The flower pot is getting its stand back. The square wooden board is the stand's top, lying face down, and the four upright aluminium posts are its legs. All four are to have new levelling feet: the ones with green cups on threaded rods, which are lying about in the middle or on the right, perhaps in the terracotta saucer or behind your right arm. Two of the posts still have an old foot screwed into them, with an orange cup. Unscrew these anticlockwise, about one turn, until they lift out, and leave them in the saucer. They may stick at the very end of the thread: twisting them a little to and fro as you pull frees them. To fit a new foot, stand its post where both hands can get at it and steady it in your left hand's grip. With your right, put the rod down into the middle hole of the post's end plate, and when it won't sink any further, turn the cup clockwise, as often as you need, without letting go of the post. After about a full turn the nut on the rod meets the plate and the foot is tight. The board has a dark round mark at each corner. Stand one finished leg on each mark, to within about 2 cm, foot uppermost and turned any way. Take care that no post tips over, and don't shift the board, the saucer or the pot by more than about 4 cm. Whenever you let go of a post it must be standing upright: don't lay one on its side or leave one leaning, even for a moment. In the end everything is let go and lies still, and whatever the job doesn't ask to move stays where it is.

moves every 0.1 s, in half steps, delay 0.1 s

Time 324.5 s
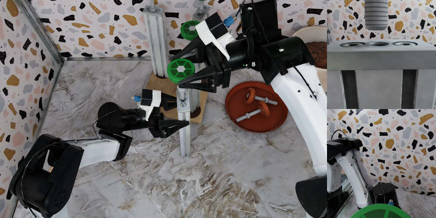C559 R498609336403506478478500597058 L504652337599484502502500400061

hold
hold
hold
hold
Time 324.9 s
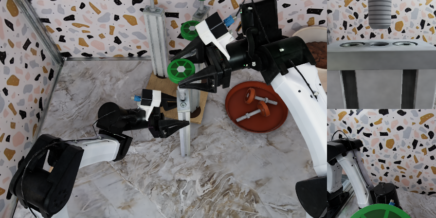C559 R498609336403506478478500597058 L504652337599484502502500400061

hold
R500502503
R502504501
R502506501
R500508500
R500508500
R500508500
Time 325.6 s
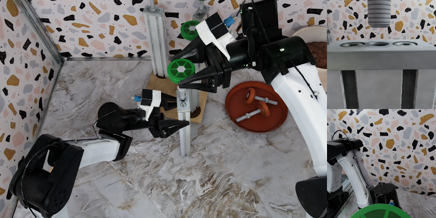C559 R498609336403506478478499597058 L504652337599484502502500400061

R502510501
R500510500
R500506500
hold
R501494498
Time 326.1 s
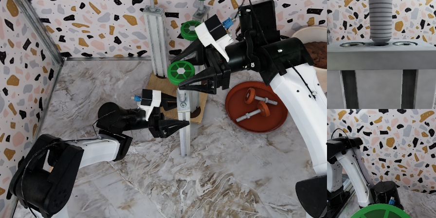C559 R498611336403506478478502597058 L504652337599484502502500400061

R501496498
R502496497
R502496497
R502496497
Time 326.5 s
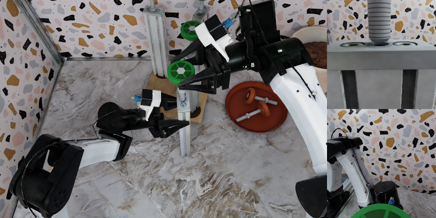C559 R498611336403506478478501597058 L504652337599484502502500400061

R502494497
R502494497
R501496498
hold
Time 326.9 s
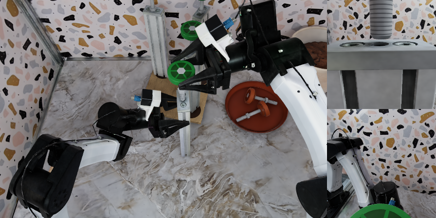C559 R498610336403506478478500597058 L504652337599484502502500400061

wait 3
R500502503
R502502504
R502504504
R500506503
R500508503
R499512502
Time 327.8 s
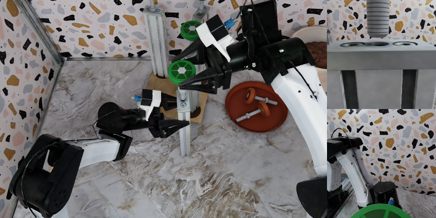C559 R498610336403506478478499598058 L504652337599484502502500400061

R499516502
R499522502
R500522500
R500522500
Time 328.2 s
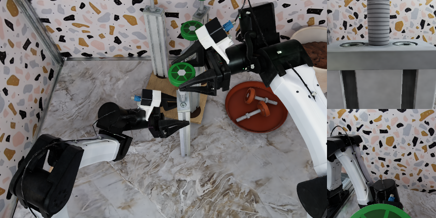C559 R498613336403506478478501597058 L504652336599484502502500400061

R501524498
R500526500
R500526500
R500524500
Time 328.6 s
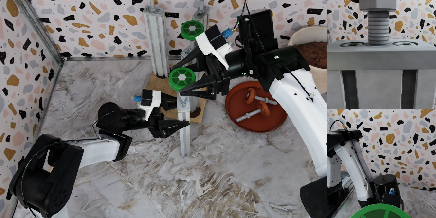C559 R498617336403506478478501598058 L504652336599484501501500400061

R498518499
R497514500
R498514503
R498512503
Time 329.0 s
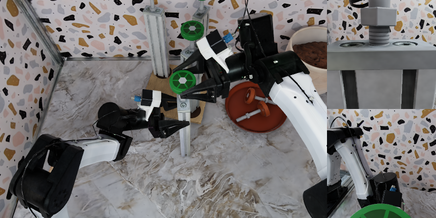C559 R499618335403506478477498597058 L504652336599484501501500400061

R498512503
R498512503
R498512503
R498510503
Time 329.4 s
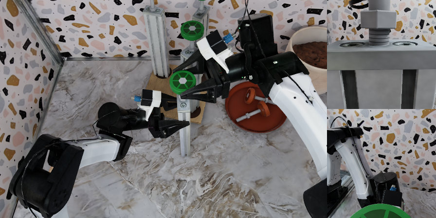C559 R499619335403505477477498597058 L504652336599484501501500400061

R498508503
R498506503
R498506503
R498506503
R499506504
R499506504
R499506504
R498506503
R499506504
R499506504
R499506504
R498504506498506499490
R497502508498508499490
R497498510503518500490
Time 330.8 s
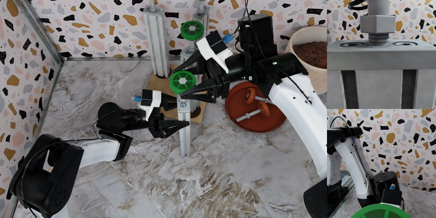C559 R499619335403505478478499598058 L504652336599484501501500400061

R495494516503528500490
R498486526500556503490
R500480537500580507490
R508488546497608508490
